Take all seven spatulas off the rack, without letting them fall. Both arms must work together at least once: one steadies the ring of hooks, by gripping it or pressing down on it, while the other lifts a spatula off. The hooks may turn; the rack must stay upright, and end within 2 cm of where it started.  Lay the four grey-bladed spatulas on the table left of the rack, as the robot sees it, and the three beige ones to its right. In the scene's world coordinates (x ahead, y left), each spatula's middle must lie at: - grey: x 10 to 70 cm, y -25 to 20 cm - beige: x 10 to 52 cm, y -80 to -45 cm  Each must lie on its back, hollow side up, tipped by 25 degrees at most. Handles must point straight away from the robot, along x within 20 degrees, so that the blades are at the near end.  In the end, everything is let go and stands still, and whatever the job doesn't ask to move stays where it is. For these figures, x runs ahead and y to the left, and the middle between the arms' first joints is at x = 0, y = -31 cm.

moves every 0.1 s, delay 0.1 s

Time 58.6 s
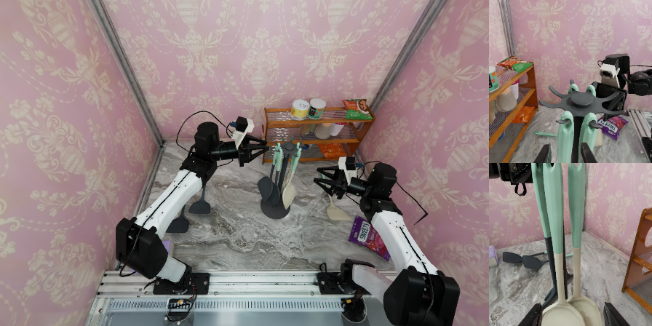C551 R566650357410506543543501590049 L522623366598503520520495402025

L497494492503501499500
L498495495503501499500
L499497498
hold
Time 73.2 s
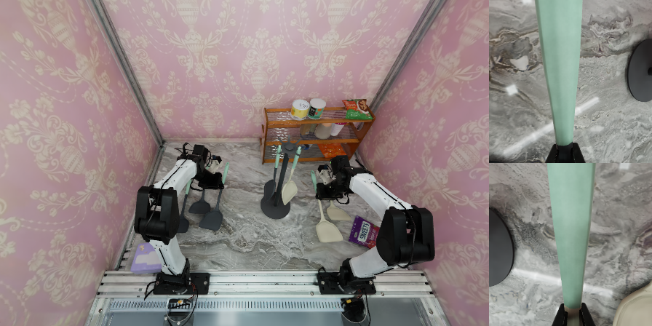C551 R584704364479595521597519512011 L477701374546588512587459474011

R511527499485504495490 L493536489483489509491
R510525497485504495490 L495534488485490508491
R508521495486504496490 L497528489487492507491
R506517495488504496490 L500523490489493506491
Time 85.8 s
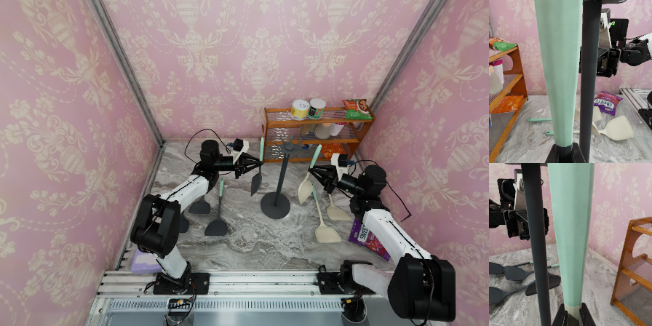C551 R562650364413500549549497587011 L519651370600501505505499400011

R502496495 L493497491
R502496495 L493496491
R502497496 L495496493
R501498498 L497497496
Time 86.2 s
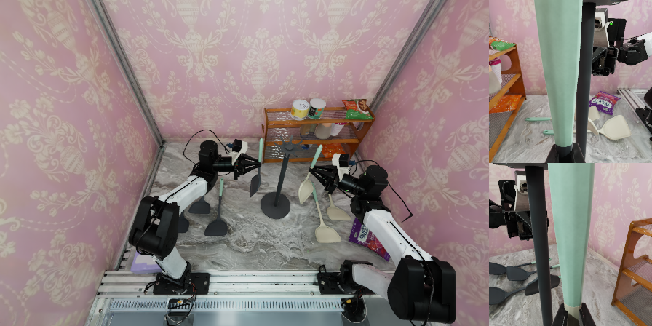C551 R562649363413499549549497587011 L518650369600501505505499400011

hold
L499503500
L500503501
hold
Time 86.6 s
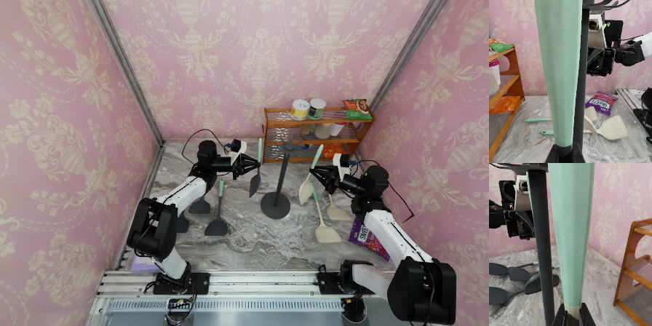C551 R562648362412499548548498588011 L517650368600501504504498400011

hold
R503501501497502500490 L497501502497497502491
R506501501494504500490 L495501503494494504491
R510503502489507498490 L490504506490489507491
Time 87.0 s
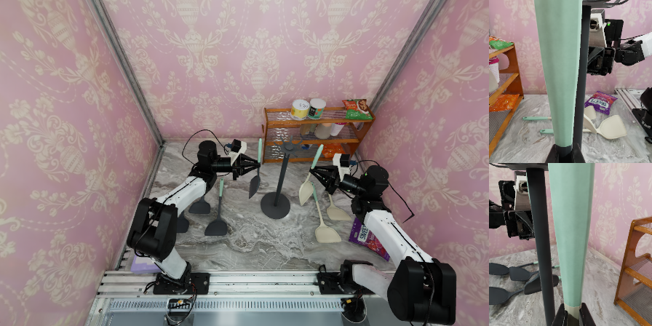C551 R562649362413500549549500587011 L517650368600502504504496400011

R512505503486508497490 L487505508488485510491
R513510507483510496490 L486510512486483513491
R513520509479510495490 L487514515485483515491
R513527512477510494490 L488517518485483516491
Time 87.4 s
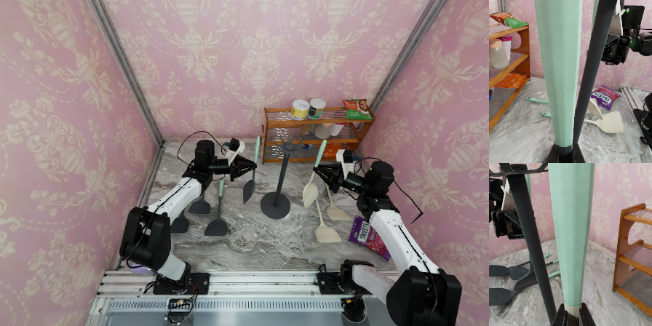C551 R566648363416508554555510583011 L513652369598513516518483403011

R513530513476509493490 L487520518485483517491
R512535514475508492490 L487523517484483517491
R512538514475508491490 L487524517485484518491
R511539513475507491490 L488527518484485518491
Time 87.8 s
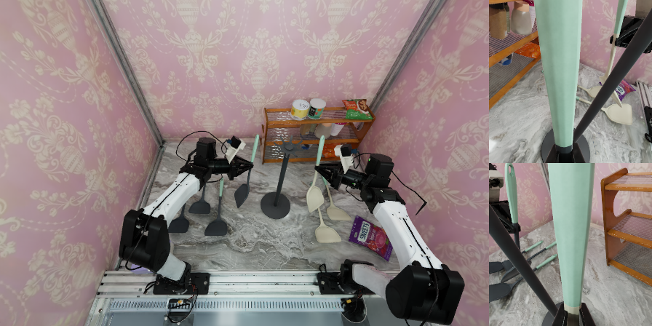C551 R569653368422524558563524574011 L510658373591531527536471412011

R510538512476506490490 L489531520484486519491
R508538512476505490490 L490537521482486520491
R507539511476505490490 L491541519481486520491
R506540510476504490490 L490541517481487520491
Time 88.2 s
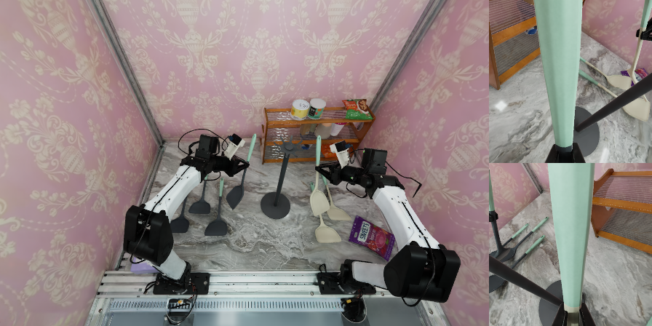C551 R573661373430544556571535561011 L506665379580550534554465424011

R504541509476503490490 L492541516482487520491
R503541509477503489490 L493541515482487520491
R502542508477503489490 L493542514481487520491
R501543507477503489490 L492543513481487520491
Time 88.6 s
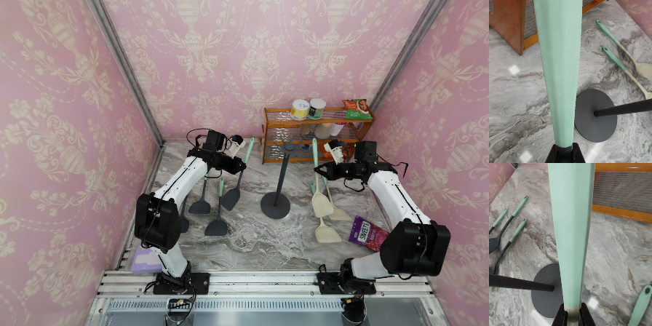C551 R576671378438562548578540548011 L503675384564570533570465438011

R500545507476503490490 L491544513481486520491
R499547507476504490490 L490546511481486520491
R498548506475504490490 L490547510481486520491
R496549504475505490490 L490549508481486520491
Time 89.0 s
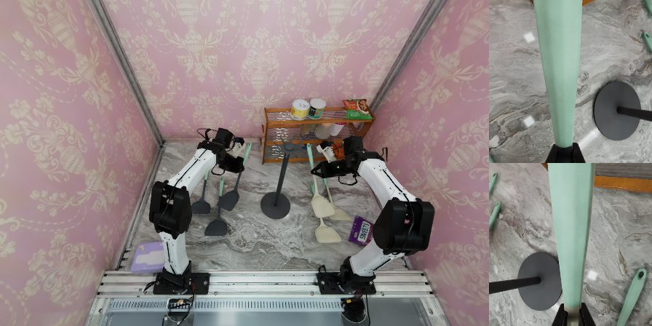C551 R576683383446577536583541537011 L500687389546585527583469454011

R494550503475505490490 L490550506481486520491
R493552501476506490490 L489550503481485520491
R492553500476506490490 L489550501481485520491
R494541497481505492490 L491538498485489516491
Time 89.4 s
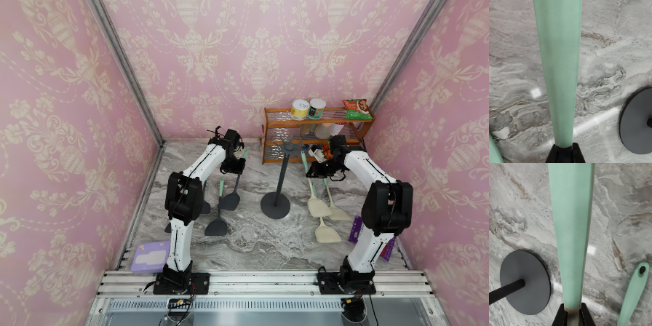C551 R575697387456587521589539524011 L498700393528594517593478471011

R494538496483505492490 L492536496486489515491
R494535494484505492490 L493533494487490514491
R493535495485505493490 L494533495488490514491
R494529492487503495490 L496528492490493511491
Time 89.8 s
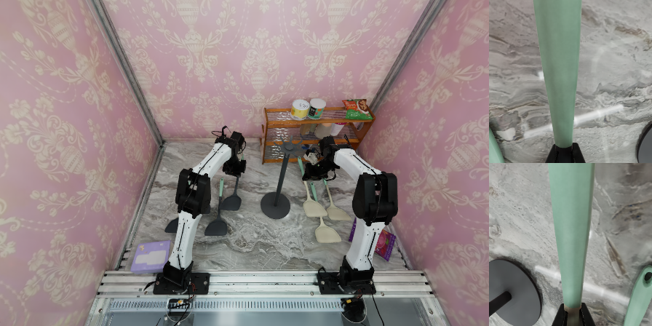C551 R573706390463592512593535514011 L496708395516598510598486484011

R495526491488503495490 L495527490490494511491
R496522491489503495490 L496523491491494510491
R495522492489502495490 L497523493491494510491
R494523490489502495490 L498524492491495510491
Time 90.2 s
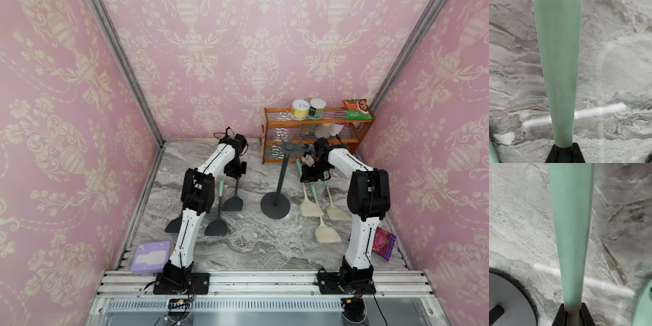C551 R573712391467594508594532507011 L495713396509599505599491492011

R495523489489502496490 L497523490491496510491
R496519488490501497490 L497518489492498508491
R497517488490501497490 L497517489492497508491
R496517488490501496490 L497517489493497508491
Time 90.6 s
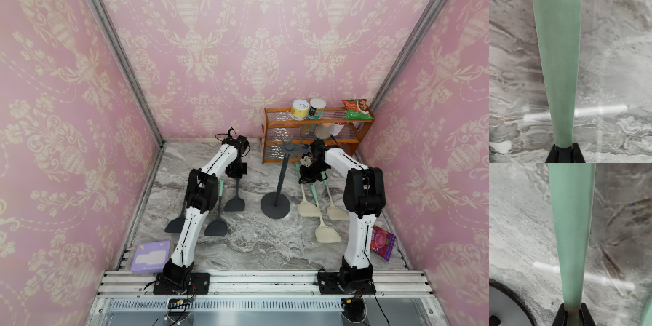C551 R572715391470595504595530503011 L495717396505600502600495497011

R496519488490501496490 L498519490493496509491
R496519487490500496490 L498520488492498508491
R497517486491500497490 L498517489493499507491
R497513487492499498490 L497514489494500506491
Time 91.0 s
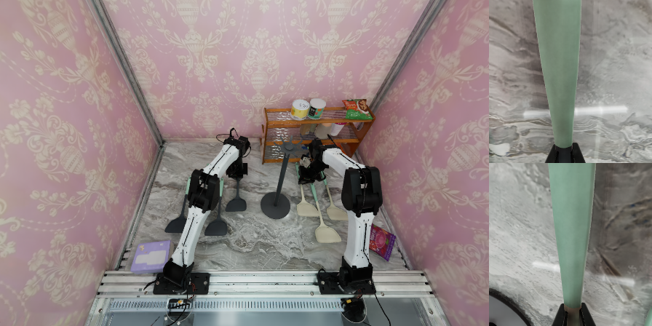C551 R572717391472596502596528500011 L495719396502600500600498501011

R497511487493499498490 L497511489494500506491
R497511487493499498490 L498511490495501505491
R497511487493498498490 L498511490495501505491
R497510488494498499490 L498511491495501505491
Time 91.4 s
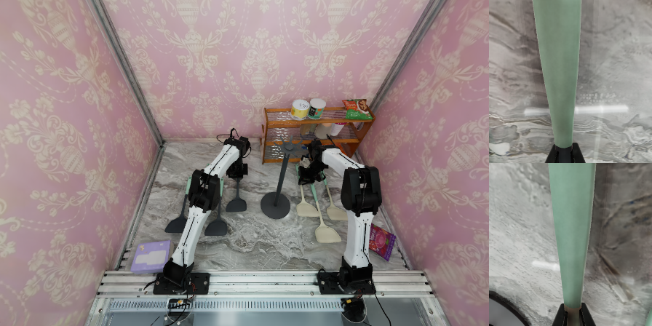C551 R572718390473596501596527499011 L494719396500600499600500501011

R498507492496499499490 L499509493496501504491
R500503496 L499504496
R500501498 L499499498
R500501498 L499498499
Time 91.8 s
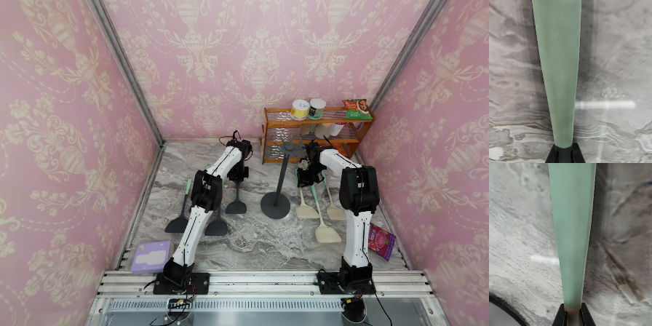C551 R571720388474597497597526499011 L494722394496600495600504500011

L499498500
L499498500
L499498500
L499498500
L499498500
L499498500
L499498500
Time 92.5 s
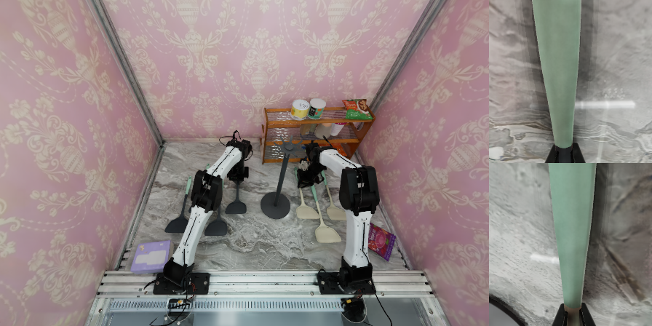C551 R571721388474597496597526499011 L494722394496600495600504500011

L500498500
L500498499
R500494501500500501524 L500493500500500499525
R500489501500500501524 L500488500500500499525
R500476502500500501518 L501475501503500498519
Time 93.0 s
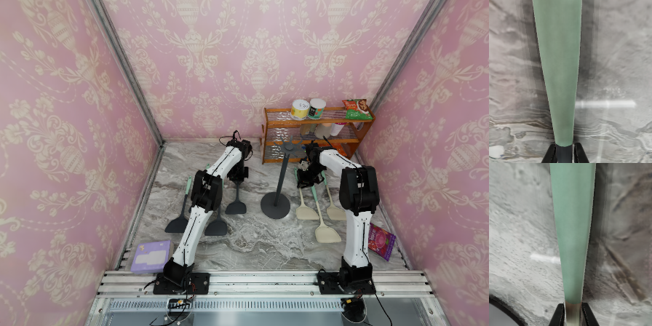C551 R571721387474597495597526499024 L494722393496600494600504500024

R499463503 L503466503506500497500
R500450503503500498500 L503456501509500496500
R500444498504500495500 L503444501514500496500
R501445492505500493500 L503443500514500497500
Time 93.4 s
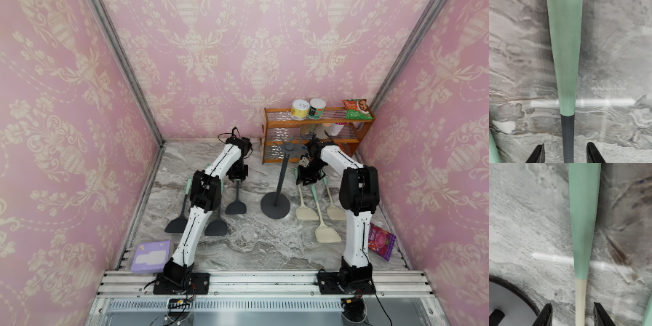C551 R571713388475597495597525499033 L493715392496600495600504500034

R502448490506500491500 L504450501514500498500
R504463492504501493500 L506472503510500499500
R505477496503502496500 L505490502505500500500
R505487499502502498500 L503499503503500500500
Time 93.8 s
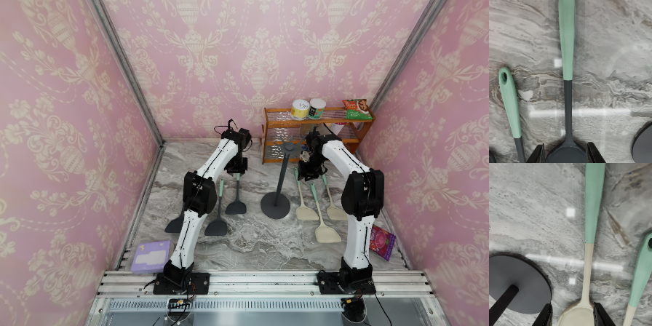C551 R570701386481598498598519501033 L494700391498600506600502501034

R504489501 L502500504
R504489501 L503500504
R503489502 L503499504503500499500
R503489502503501500500 L503499504503500499500
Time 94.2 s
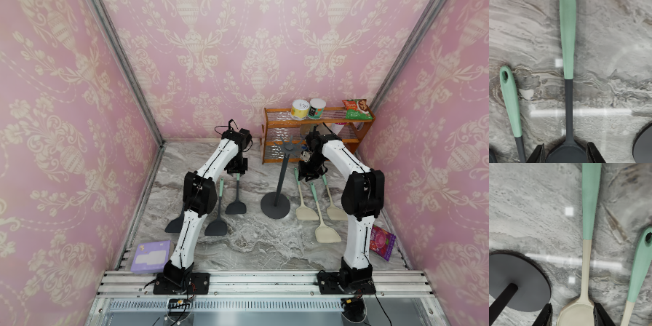C551 R570701385482598498598518500033 L493700391497600506600503501034

R502490503 L503498504503500499500
R501493503 L504495504503500498500
R500497503 L503494503503500498500
L502495502
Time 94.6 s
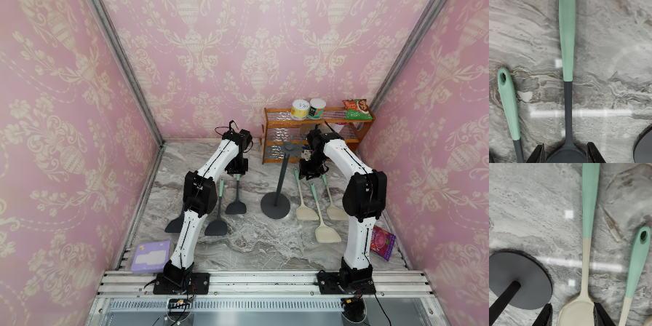C551 R570698385482598500598518500033 L494701391497600507600503501034

L501497501
hold
hold
hold
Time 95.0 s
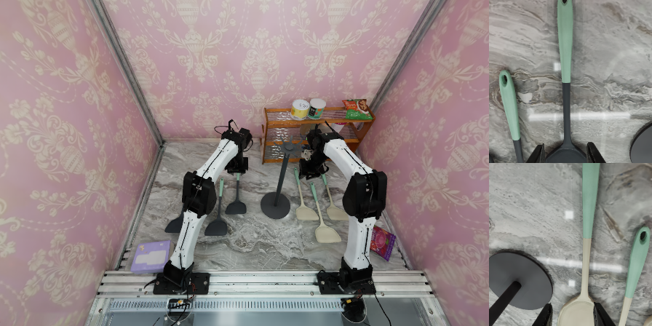C551 R570698386482598500598518500033 L494699392498600509600502501034

hold
hold
hold
hold
